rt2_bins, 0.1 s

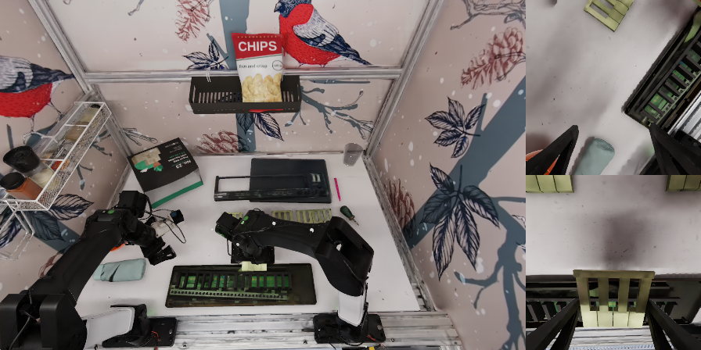R 195 -27 70, 10 -4 -99, -2 -100 3, 80. L 228 255 115, 18 -28 -94, -82 -57 1, 89. Camera -131 -52 874, 65 -1 -76, -2 -100 0

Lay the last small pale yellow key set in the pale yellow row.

0 140 128 127 129 128 129 59 128 128 128 128 128 128 0
